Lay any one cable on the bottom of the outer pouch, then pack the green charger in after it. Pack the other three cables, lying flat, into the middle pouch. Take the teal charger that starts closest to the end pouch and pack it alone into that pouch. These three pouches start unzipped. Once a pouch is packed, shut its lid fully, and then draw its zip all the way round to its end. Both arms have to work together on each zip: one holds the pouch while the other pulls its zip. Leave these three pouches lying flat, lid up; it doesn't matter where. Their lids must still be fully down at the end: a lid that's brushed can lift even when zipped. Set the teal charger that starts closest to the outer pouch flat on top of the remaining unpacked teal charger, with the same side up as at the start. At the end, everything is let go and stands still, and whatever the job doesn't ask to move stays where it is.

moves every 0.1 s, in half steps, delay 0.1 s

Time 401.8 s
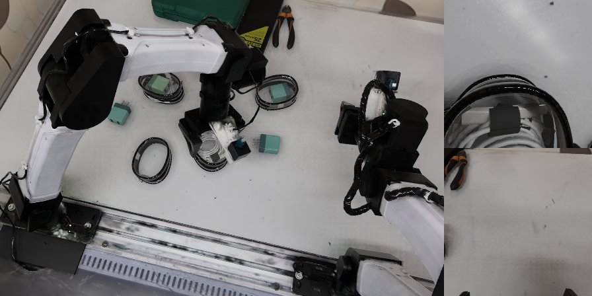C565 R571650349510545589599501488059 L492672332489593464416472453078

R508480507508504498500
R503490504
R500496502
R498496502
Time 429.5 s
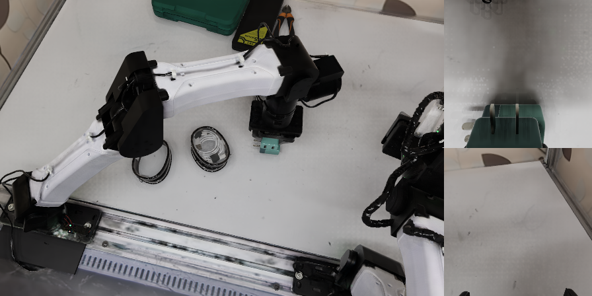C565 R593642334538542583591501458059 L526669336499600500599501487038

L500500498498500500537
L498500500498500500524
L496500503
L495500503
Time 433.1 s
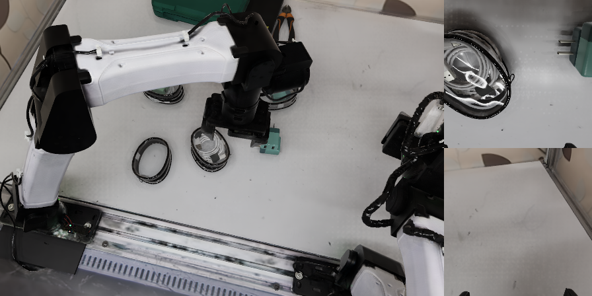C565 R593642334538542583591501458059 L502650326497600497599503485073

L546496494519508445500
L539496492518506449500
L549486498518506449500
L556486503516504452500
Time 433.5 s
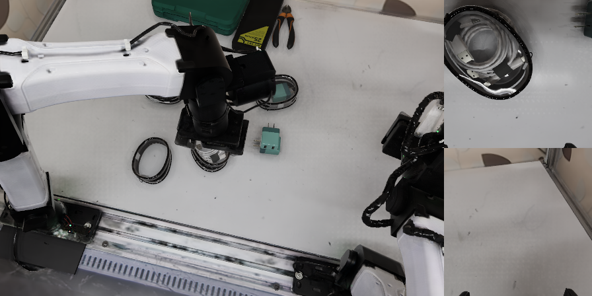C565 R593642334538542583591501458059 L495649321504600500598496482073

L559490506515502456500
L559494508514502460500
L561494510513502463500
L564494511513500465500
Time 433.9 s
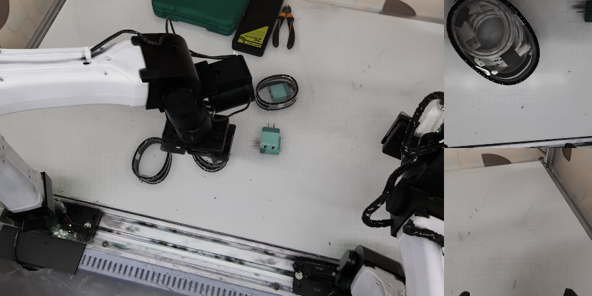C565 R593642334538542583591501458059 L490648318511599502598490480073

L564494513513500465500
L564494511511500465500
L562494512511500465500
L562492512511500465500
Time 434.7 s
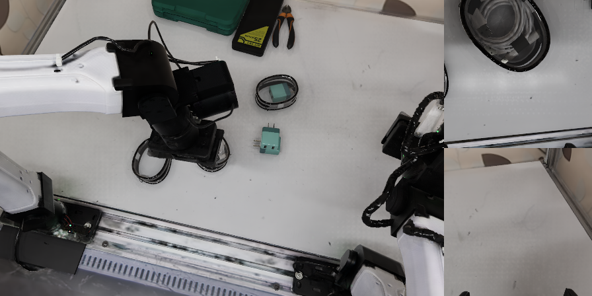C565 R593642334538542583591501458059 L487647316513599502597488479073

L576498521510498469500
L576498521510498469500
L574498519510498469500
L567498519508498472500
L561496518507500474500
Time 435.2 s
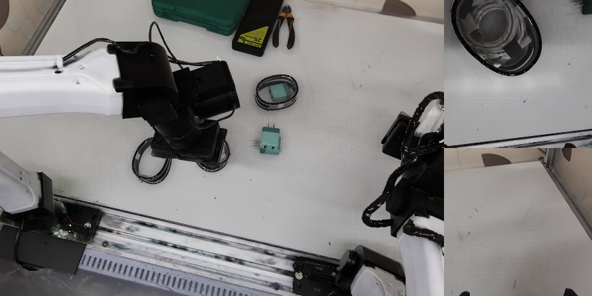C565 R593642334538542583591501458059 L489647316516599504597485479073

L554494515508500478500
L546494513506500480500
L537494511505500485500
L528492508503500487500
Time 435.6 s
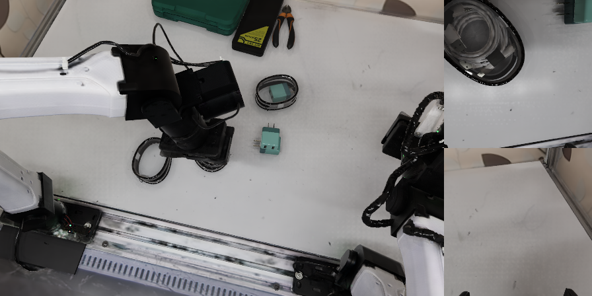C565 R593642334538542583591501458059 L494647317523597506596479479073

L520494506502500491500
L511496504
L506498501
L502498500
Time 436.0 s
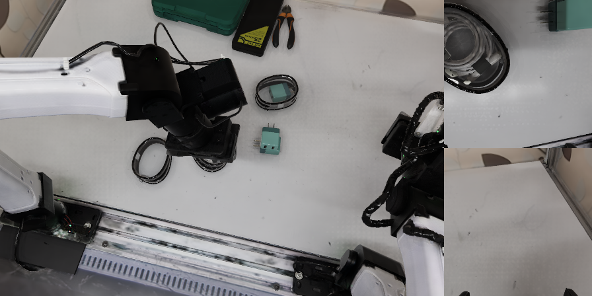C565 R593642334538542583591501458059 L496647318527596507595475479073

hold
hold
hold
hold
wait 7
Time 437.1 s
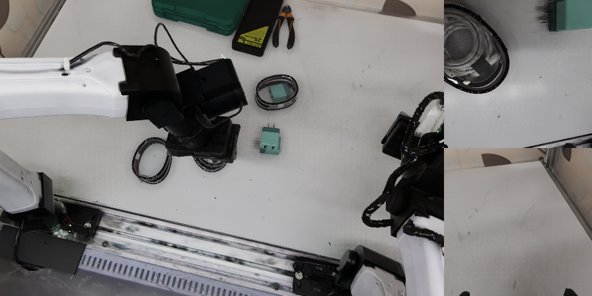C565 R593642334538542583591501458059 L496647318526596507595476479073

hold
hold
hold
hold
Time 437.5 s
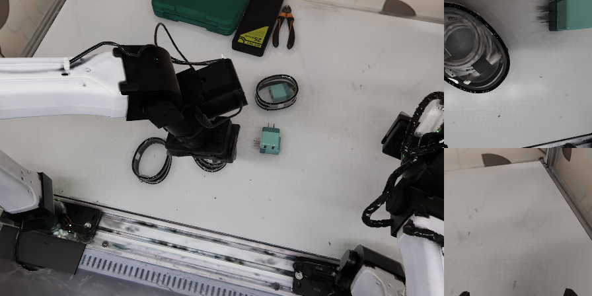C565 R593642334538542583591501458059 L496647318526596507595476479073

done
